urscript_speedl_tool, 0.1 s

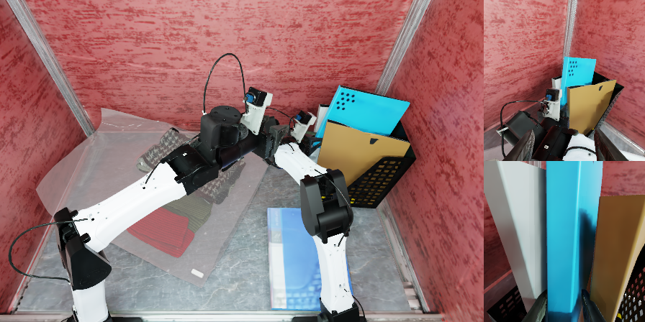R 252 660 642, 92 8 38, 38 -16 -91, 28. L 82 466 500, 72 15 68, 70 -12 -71, 61. Camera 872, 0 77 64, 100 -1 0

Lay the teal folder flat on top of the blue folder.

speedl(in_tool([0.008, 0.007, 0.002, -0.05, 0.03, 0.01]), a=5) # right
rq_move(184) # right
speedl(in_tool([0.000, 0.000, 0.000, 0.00, 0.00, 0.00]), a=5) # left
rq_move(94) # left
